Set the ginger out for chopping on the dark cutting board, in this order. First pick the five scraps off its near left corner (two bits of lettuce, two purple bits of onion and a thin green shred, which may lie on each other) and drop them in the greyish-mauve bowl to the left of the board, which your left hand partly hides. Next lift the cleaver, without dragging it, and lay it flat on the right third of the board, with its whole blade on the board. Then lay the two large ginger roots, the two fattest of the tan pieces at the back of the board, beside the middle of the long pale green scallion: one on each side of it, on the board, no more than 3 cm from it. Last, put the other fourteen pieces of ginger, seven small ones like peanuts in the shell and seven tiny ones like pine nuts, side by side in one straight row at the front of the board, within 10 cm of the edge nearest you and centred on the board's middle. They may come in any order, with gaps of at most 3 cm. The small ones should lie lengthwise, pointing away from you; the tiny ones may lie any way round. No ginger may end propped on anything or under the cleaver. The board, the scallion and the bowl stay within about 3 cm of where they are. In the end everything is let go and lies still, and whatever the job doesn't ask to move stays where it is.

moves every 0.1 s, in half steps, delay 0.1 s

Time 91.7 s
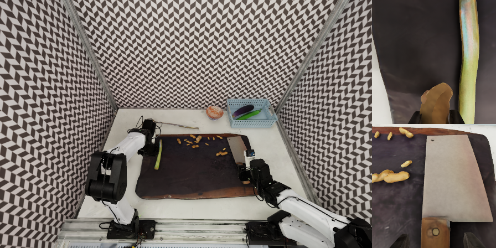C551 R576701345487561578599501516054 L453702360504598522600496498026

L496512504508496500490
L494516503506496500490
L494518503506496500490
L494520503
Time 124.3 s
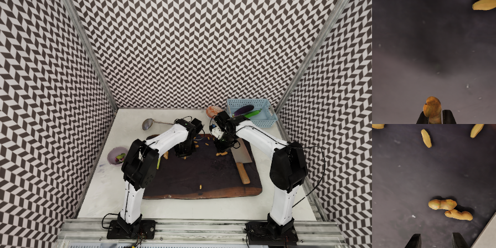C551 R550695365487599508582506557032 L498696352499600504597500525013

R520512547500474503500 L534478446510506493490
R514514550500472503500 L532484443510506493490
R511514564500468503500 L531490425507508496490
R511516547500476503500 L529484443509506495490
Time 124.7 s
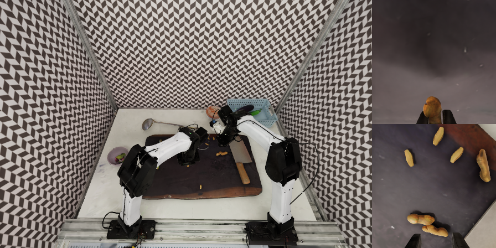C551 R553695375486599509575505566032 L502697341499600504598500519013

R514518544499476501500 L531486446510506493490
R511520544499474501500 L529494443509506495490
R508520561503470503500 L529498429509508495490
R508522547500476503500 L529494443509506495490
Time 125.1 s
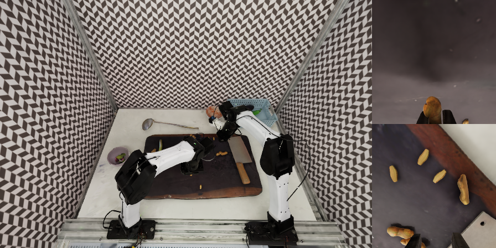C551 R554696384484598510567503574032 L506698330500600504599500513013

R510524537499476501500 L526496454509506495490
R507522531499476501500 L522498465510504493490
R506522533500476503500 L518500464509504495490
R508524523497480503500 L518496467507504493490
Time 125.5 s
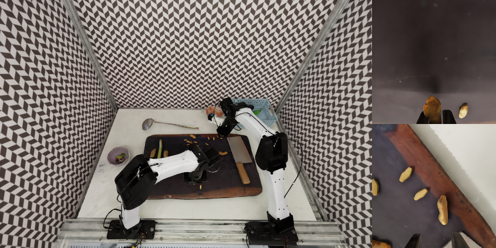C551 R554698392483598511558501581032 L509701321500600504600500507013

R507522510496486501500 L515498486507502493490
R504518502494492503500 L510502496507500493490
R503514497494494503500 L508504500507498493490
R503514500496496504500 L507506502507498496490
